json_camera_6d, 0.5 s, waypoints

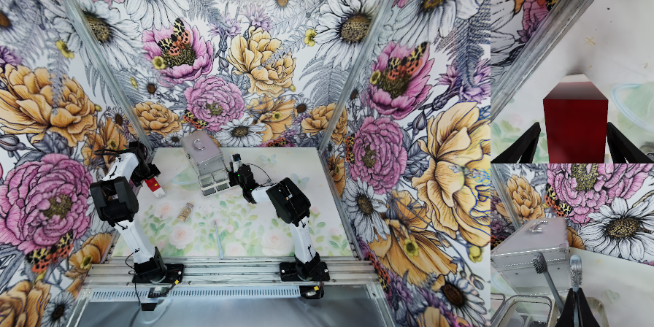R -73 4 981, -46 -57 68, 89 -30 34, 5. L -501 86 955, -16 50 85, 73 -52 44, 79. Camera 902, 0 -65 -76
{"right": {"position": [-0.073, 0.004, 0.981], "rotation": [-0.012, -0.764, -0.645, 0.888, -0.305, 0.343], "gripper": 0.005}, "left": {"position": [-0.501, 0.086, 0.955], "rotation": [-0.664, -0.691, 0.286, 0.731, -0.521, 0.440], "gripper": 0.079}}

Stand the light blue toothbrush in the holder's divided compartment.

{"right": {"position": [-0.072, 0.004, 0.982], "rotation": [-0.003, -0.766, -0.642, 0.889, -0.296, 0.349], "gripper": 0.018}, "left": {"position": [-0.501, 0.087, 0.956], "rotation": [-0.665, -0.690, 0.285, 0.730, -0.518, 0.446], "gripper": 0.075}}
